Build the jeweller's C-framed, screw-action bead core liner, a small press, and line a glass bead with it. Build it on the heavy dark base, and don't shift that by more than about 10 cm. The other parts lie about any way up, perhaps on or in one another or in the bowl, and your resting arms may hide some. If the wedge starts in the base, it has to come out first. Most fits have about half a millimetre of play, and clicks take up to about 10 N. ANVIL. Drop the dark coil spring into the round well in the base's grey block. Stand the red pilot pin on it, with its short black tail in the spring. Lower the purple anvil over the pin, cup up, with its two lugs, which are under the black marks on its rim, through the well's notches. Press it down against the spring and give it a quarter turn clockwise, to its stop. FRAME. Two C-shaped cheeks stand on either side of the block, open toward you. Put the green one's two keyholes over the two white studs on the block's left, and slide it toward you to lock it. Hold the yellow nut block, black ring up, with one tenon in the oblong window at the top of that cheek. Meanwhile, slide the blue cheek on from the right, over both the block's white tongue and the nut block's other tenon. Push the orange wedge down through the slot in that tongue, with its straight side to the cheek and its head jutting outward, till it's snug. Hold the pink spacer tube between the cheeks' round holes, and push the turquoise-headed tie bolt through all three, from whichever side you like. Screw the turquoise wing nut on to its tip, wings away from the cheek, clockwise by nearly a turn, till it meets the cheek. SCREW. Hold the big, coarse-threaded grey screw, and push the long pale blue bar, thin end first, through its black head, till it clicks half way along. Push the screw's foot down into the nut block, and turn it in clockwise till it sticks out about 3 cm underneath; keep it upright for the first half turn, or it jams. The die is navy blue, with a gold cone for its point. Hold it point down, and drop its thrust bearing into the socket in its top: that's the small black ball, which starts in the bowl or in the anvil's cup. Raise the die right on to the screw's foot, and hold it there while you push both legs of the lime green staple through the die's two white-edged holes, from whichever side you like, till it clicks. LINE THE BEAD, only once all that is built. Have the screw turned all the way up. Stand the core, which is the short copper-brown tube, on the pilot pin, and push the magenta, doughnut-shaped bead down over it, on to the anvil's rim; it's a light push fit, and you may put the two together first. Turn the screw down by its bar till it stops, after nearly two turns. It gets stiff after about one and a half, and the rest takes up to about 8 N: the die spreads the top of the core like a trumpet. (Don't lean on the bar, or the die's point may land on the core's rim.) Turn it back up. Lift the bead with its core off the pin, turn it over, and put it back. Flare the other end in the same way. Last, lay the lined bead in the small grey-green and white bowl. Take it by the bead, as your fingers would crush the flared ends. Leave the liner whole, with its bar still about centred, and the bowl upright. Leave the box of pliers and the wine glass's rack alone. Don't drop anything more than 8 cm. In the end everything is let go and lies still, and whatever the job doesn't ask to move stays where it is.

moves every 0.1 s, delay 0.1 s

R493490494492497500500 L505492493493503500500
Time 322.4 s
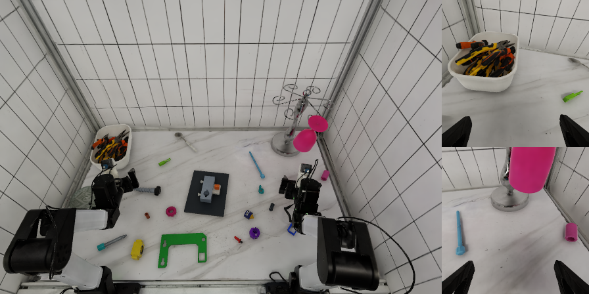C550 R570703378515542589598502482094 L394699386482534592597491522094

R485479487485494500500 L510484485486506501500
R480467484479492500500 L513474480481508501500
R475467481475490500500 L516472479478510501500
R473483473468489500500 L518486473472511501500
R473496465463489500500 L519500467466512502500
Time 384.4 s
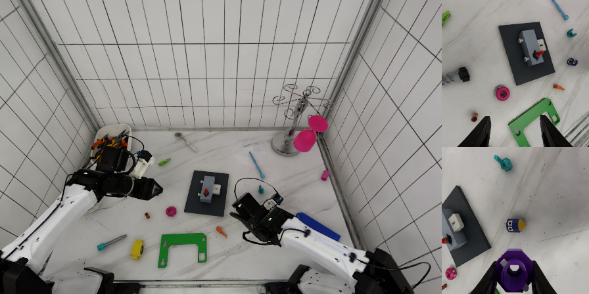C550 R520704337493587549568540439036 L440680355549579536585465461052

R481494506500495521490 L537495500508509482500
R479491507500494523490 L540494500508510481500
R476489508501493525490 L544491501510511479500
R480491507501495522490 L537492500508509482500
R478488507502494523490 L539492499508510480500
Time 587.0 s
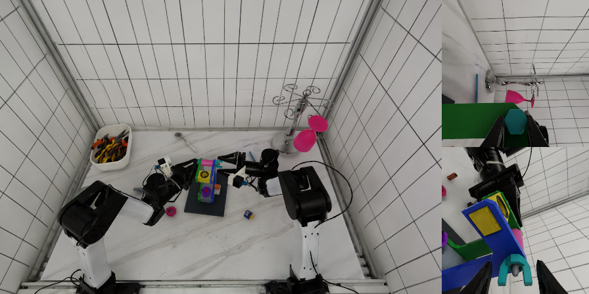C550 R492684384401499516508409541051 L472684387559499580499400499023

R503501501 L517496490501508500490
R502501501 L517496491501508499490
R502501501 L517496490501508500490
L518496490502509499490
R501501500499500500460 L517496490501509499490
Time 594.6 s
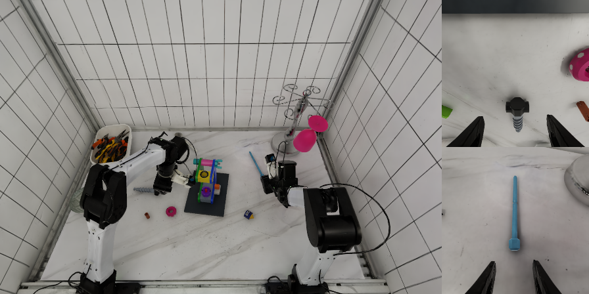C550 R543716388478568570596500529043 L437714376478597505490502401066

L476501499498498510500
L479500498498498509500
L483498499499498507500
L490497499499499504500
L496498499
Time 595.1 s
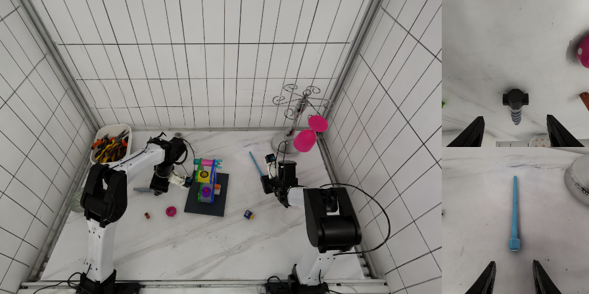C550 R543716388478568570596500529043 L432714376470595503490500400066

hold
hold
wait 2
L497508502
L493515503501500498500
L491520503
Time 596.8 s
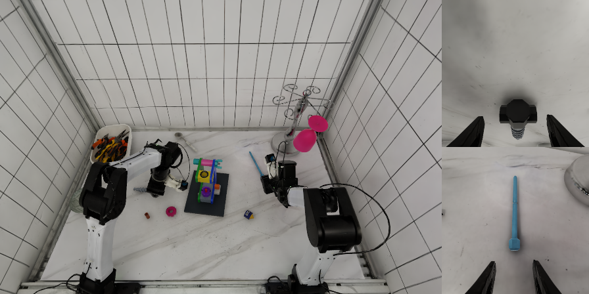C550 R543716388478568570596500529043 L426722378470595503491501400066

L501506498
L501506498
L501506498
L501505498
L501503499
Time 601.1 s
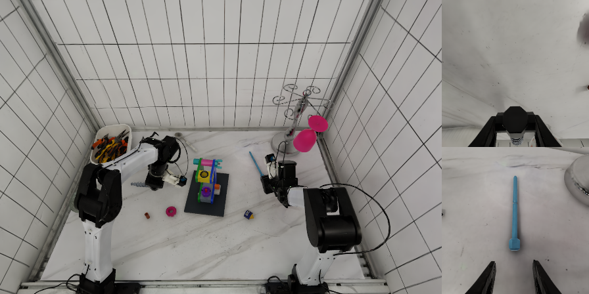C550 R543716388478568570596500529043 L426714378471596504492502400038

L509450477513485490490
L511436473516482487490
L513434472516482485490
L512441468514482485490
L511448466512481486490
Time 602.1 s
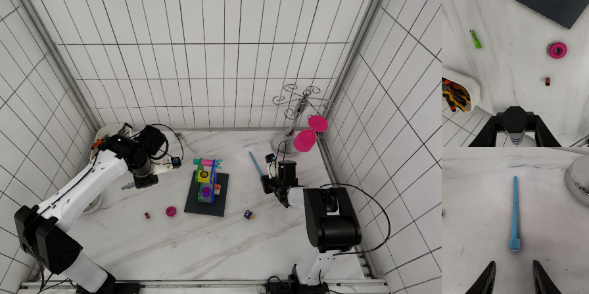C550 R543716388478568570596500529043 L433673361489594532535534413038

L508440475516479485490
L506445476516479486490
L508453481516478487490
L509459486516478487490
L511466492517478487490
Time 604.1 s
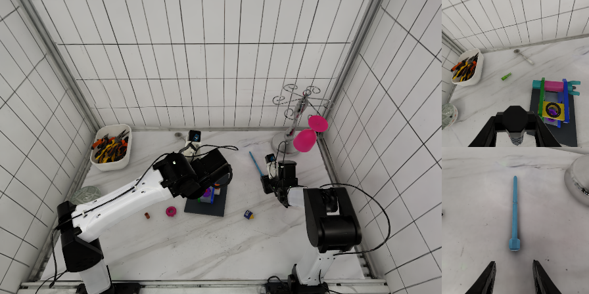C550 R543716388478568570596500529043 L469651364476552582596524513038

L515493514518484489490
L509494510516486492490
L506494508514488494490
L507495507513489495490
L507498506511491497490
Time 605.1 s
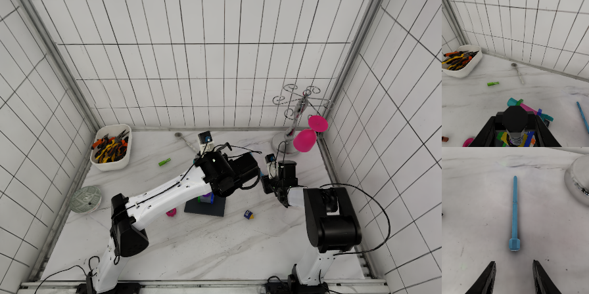C550 R543716388478568570596500529043 L479654372463538585591498540038

L498503499504499503490
L498495499505500500490
L499494499505500501490
L499493499504500500490
L498488499504500499490
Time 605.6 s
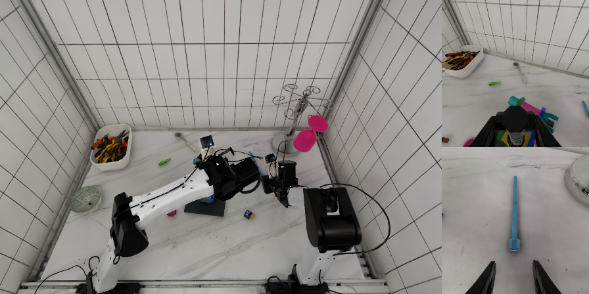C550 R543716388478568570596500529043 L479658372462537585591501541038

L498488499504500500490
L498489499504500500490
L498489499503500500490
L498491499
L498494499
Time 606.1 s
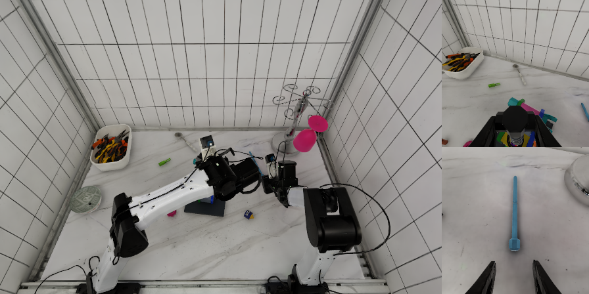C550 R543716388478568570596500529043 L479657372462535585591500541038

L498496500
L499498500
hold
hold
hold
hold
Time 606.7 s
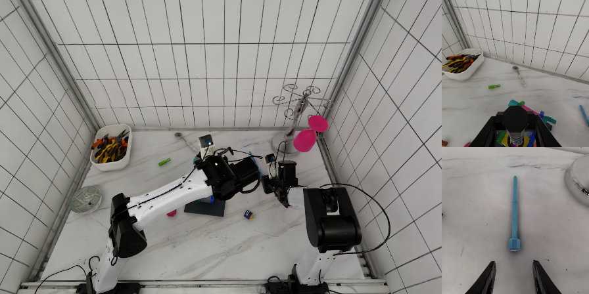C550 R543716388478568570596500529043 L479655372462534586591499541038

hold
hold
hold
L500504500
L500506500501500501490
L500508499
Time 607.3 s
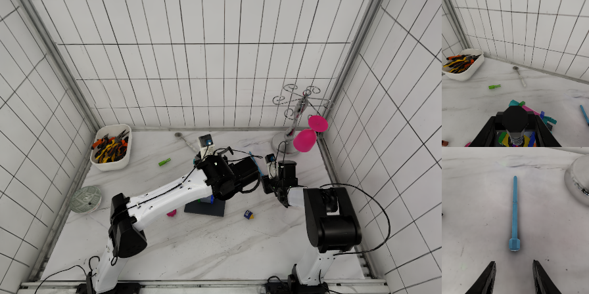C550 R543716388478568570596500529043 L479655372462534586591499541038

L500510499501500502490
L500509499
L500509500
L500508500
L501507500
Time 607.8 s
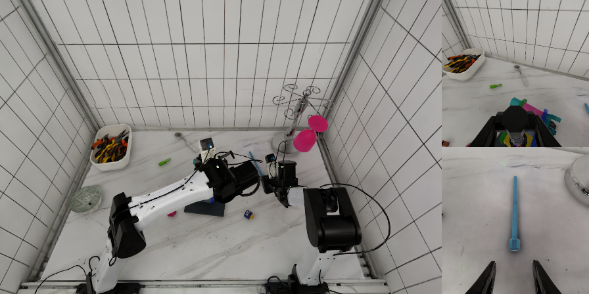C550 R543716388478568570596500529043 L479659371461533586591502541038

L501508500
L500508500
L500509500
L500509500
L500508500
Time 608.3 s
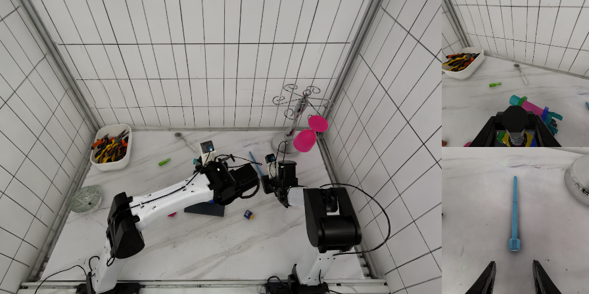C550 R543716388478568570596500529043 L479662371461533586591502541038

L500508500
L500509500
L500509500
L500509500
L500510500
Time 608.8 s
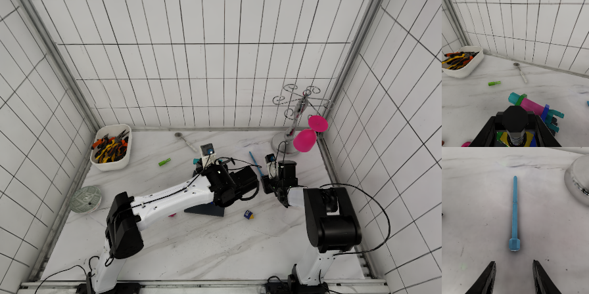C550 R543716388478568570596500529043 L479664371461533586591501541038

L499509500
L499506500
L500505500
L500505500
L500505500
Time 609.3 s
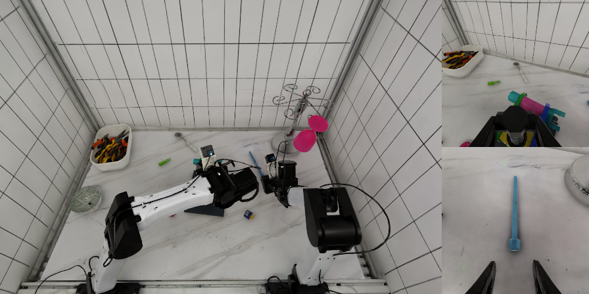C550 R543716388478568570596500529043 L479666371461533586591501541038

L500505500
L500505500
L500505500
L501504500
L500503500
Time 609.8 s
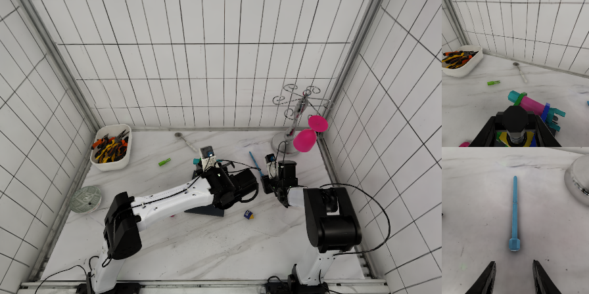C550 R543716388478568570596500529043 L479666371461532586591500541038

L500502500
L500502500
L500502500
L500502499
L501502499
L501502500
L500502500
L500502500
L501502500
L500502500
hold
L501502500
L501502499
L501502500
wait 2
L501501500500508500490
L501501501500516500490
L502501501499523499490
L506501503497527503490
L509501504497530506490
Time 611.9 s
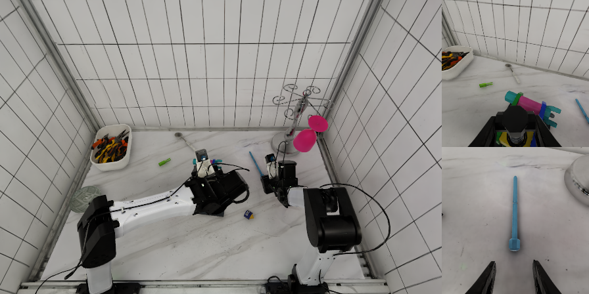C550 R543716388478568570596500529043 L478666370474530592595493529038

L509501504497531507490
L509501503498531507490
L509501502499531507490
L509501501500531506490
L508502501501531506490
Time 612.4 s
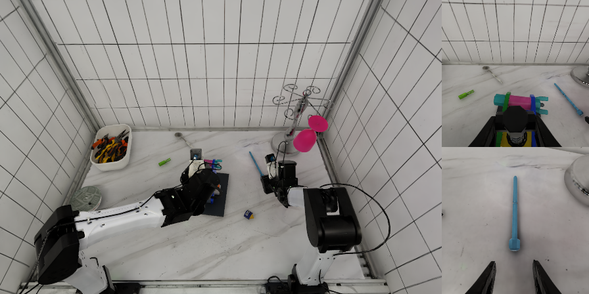C550 R543716388478568570596500529043 L478666371506531595600495496038

L508502501501531506490
L508502500502531505490
L508501500502531505490
L507501499502531504490
L507501499503531504490
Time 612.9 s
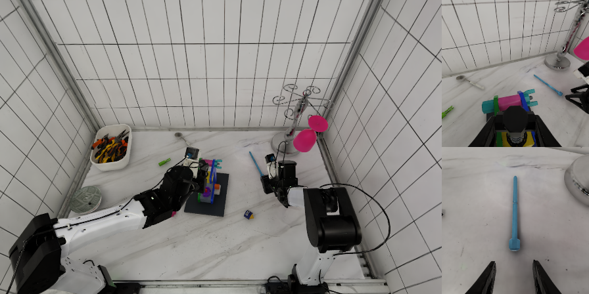C550 R543716388478568570596500529043 L479667371537532587592497462038

L506501498503531503490
L506500497503523503490
L506500497503515502490
L505500497503509502490
L504500498503505501490
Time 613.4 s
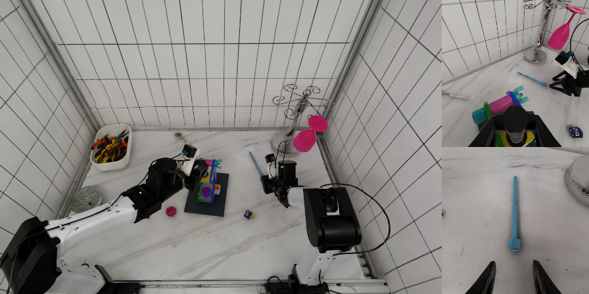C550 R543716388478568570596500529043 L480667371558533575579498439038

L503500499502504501490
L503500499502503501490
L502500499501503500490
hold
hold
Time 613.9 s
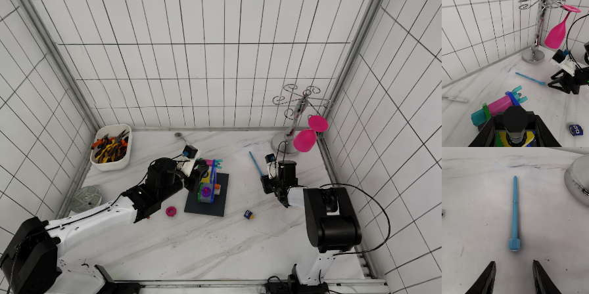C550 R543716388478568570596500529043 L480667371560532573577500437038

hold
hold
hold
R497507508 L501499500500500500530
R494515516 L501499500500500500530
R492521524 L501499500500500500527
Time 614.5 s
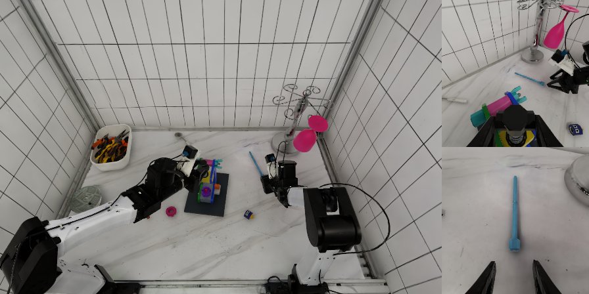C550 R543717389478568570596500529043 L480667371561532573577500436053

R490522526500500500500
R493512520
R496503513 L499499502
R498499507 L492495494
R498500504 L487493487
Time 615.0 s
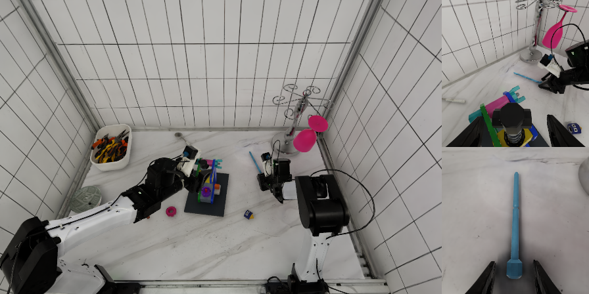C550 R541724395477569569595501530043 L481668371561532572576500435067

R498501504 L484490482
R498501503 L487486486
R499502503 L489486489
R500502502 L489492491
L489495490
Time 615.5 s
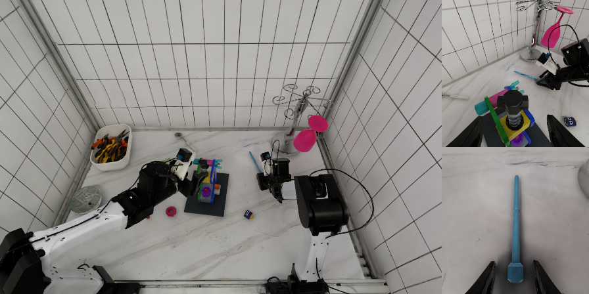C550 R540723396478568570595501530043 L477665366561532572576500435067

L489493491
L491491492
L491492492
L491493492
L491493492
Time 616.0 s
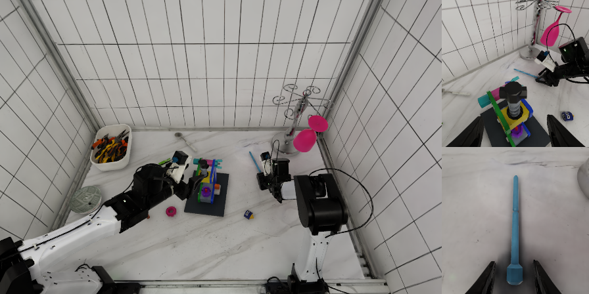C550 R540724396478568570596501529043 L474664363561533572576500435067

L494494495
L496494497
L496496498
L496496498
L497495499
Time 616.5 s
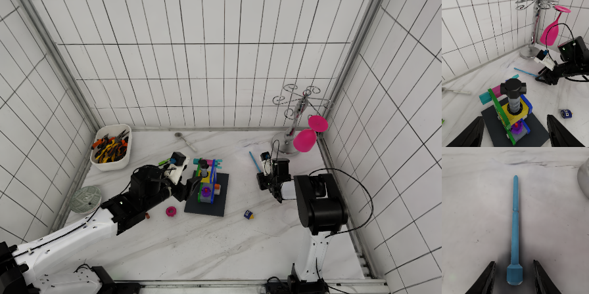C550 R540724396478568570596501529043 L473664362561533572576500435067

L497494499
L497494499
L498496500
L498499500
hold
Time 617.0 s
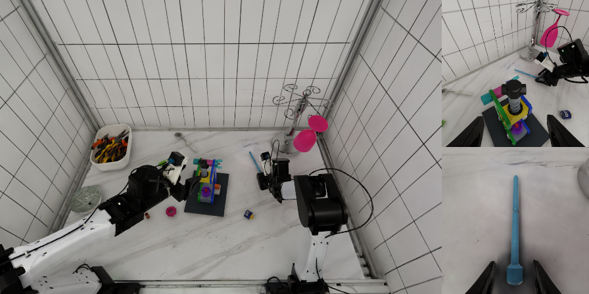C550 R540724396478568570596501529043 L472663361561532572576500435067

R500500499499500500460
R500500499500500500460
R500500499500500500480
R500500499499500500484
R500500499499500500484
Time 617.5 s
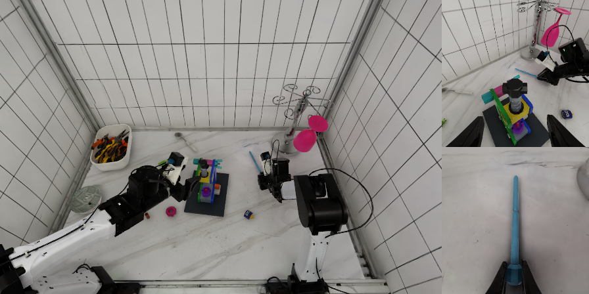C550 R540724397478568570596501529016 L472663361561532573577500436067

R500500499499500500484
R500481499
R500461499
R500462498
R500469499
R500485498
R501497496
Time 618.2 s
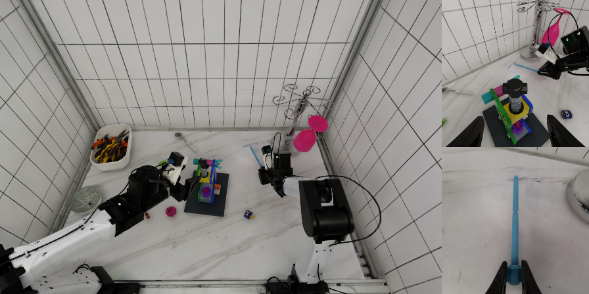C550 R540715397478568570596501529016 L472663361561532573577500436067

R501496498
R500493500
R500493501
R500492501
R500493501
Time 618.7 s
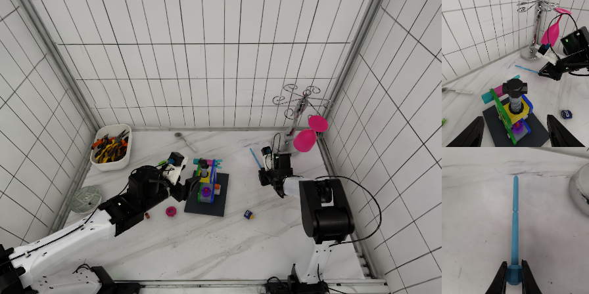C550 R540715396478570568596501529016 L472663361561532573577500436067

R500495501
hold
hold
hold
R497485483500497500490
R494470466500494500490
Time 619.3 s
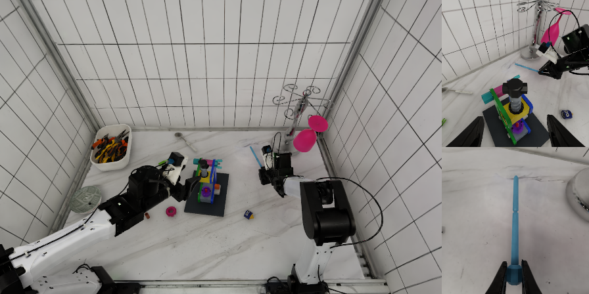C550 R540713396478569569596501529016 L472663361561532573577500436067

R491458451500491500490
R488456445499488500490
R487465442495487499490
R486475438492487498490
R485479436490487498490
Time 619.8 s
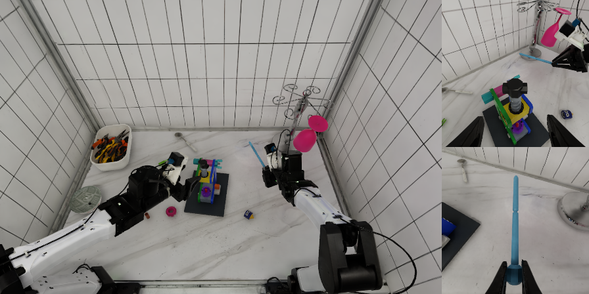C550 R538690381472562573593498537016 L472663361561532573577500436067

R485480435490486498490
R483480436489485498490
R480476438490484498490
R471473441492482498490
R466473443492480498490
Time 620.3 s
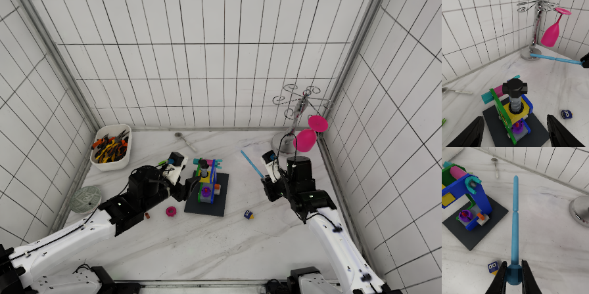C550 R532674359462565566586498552016 L472663361561532573577500436067

R467483452492481498490
R473492464492485498490
R480499473493489498490
R484499480494491498490
R487496485496493499490
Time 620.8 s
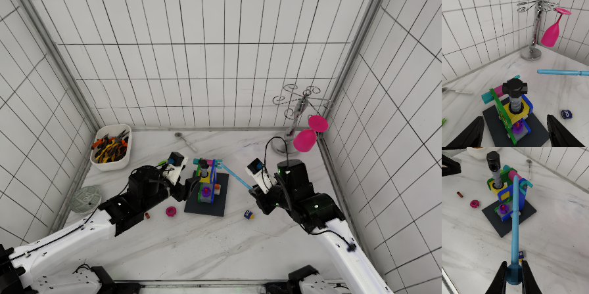C550 R520666343449568554572499569016 L472663361561532573577500436067

R490495489498495499490
R493497493498497499490
R494499498
R494499502498499499490
R492499504
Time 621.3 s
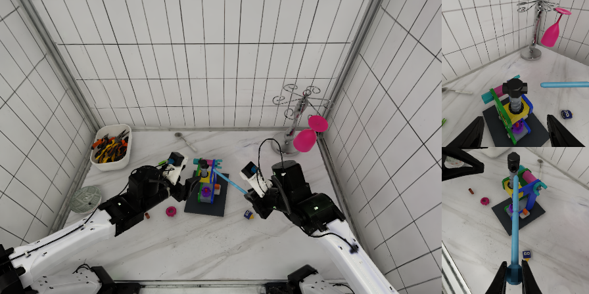C550 R516664340446568549568500574016 L472663361561532573577500436067

R491500506
R491501507
R494500507
R496499506
R497498506
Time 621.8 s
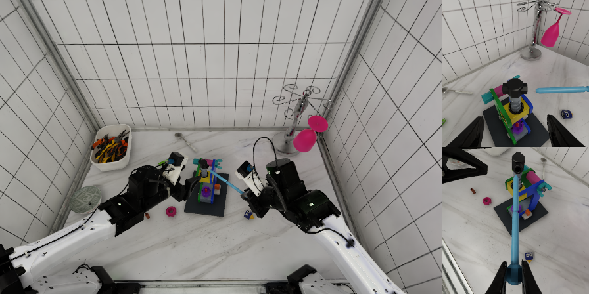C550 R514665340447570547567501574016 L472663361561532573577500436067

R497498506
R497498506
R497498506
R498498505
R499498503
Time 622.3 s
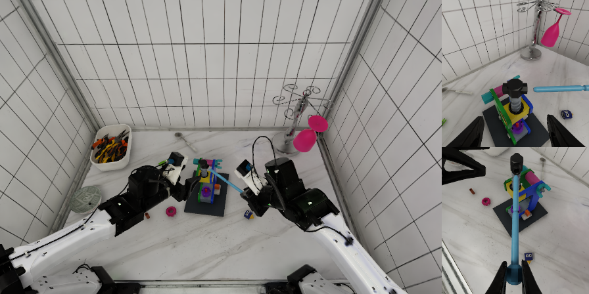C550 R513665341447570548567501574016 L472663361561532573577500436067

R499499501
hold
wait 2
R498501502
R496501504
R495500504
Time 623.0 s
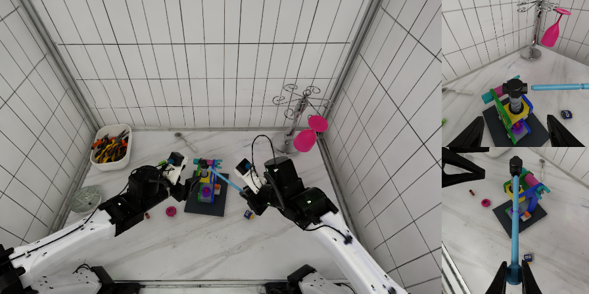C550 R512664342447570548567500574016 L472663361561532573577500436067

R494499505500499500490
R494497506
R494498506
R494499505500500499490
R493500505
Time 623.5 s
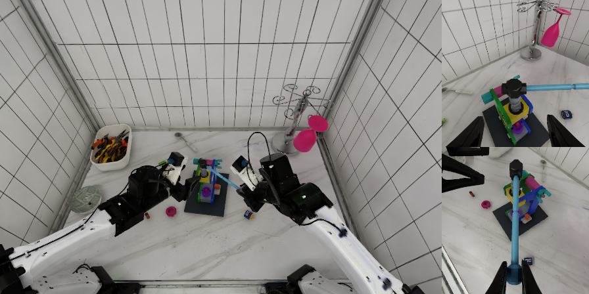C550 R510664344447570547567500575016 L472663361561532573577500436067

R494500505
R494500504
R494500504
R495500504
R494500504
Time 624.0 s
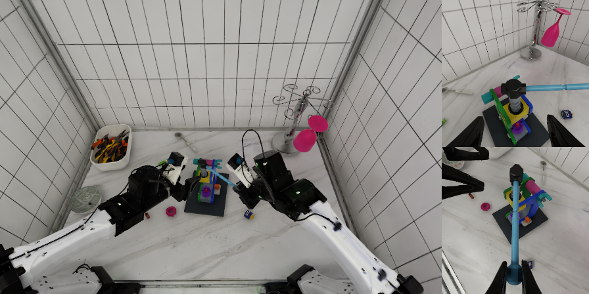C550 R507664346447571547567500574016 L472663361561532573577500436067

R493500504500499501490
R492500504
R492500505
R490500506
R489500507
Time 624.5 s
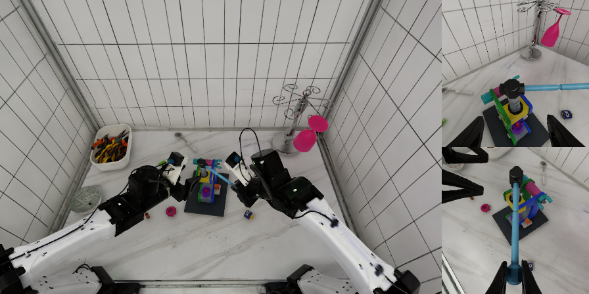C550 R506664347448571547567500574016 L472663361561532573577500436067

R489500508
R488501508
R489501508
R489501508
R490501508
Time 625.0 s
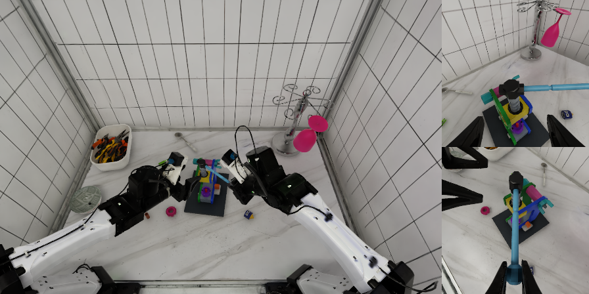C550 R503664349448571547567500574016 L472663361561532573577500436067

R490501507
R489501508
R488501509
R489501508
R489501508
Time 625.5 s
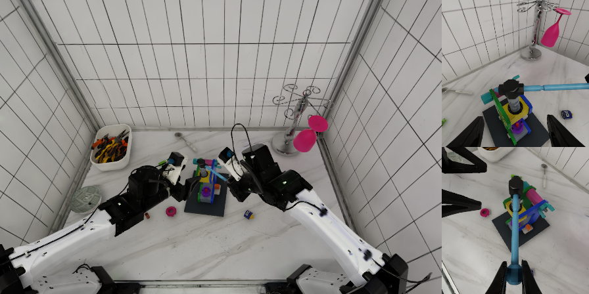C550 R501664351448571547567500574016 L472663361561532573577500436067

R489501508
R490501507
R490500508
R490500507
R490501507
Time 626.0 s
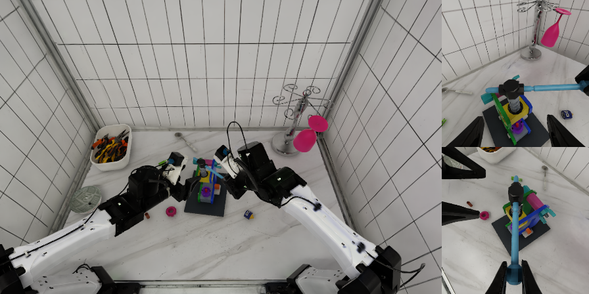C550 R498664353447571547567500574016 L472663361561532573577500436067

R490501507
R489501508
R489501508
R490500508
R490500508
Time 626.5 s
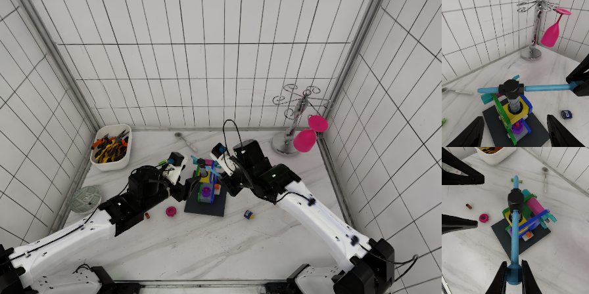C550 R496664356448571547567500574016 L472663361561532573577500436067

R490500507501500502490
R489501508
R489500508
R489500508
R492500506
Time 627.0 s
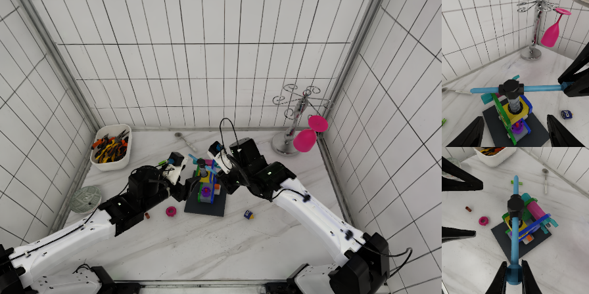C550 R494665358447571547567501574016 L472663361561532573577500436067

R494500505
R495499503
R496499502
R497499502
R497499502
R497499502
R497499501
R497499501
R497499501
R497499501
R498499501
R498499501
R498499501
R498499501
R500501499 L486506500496500503460
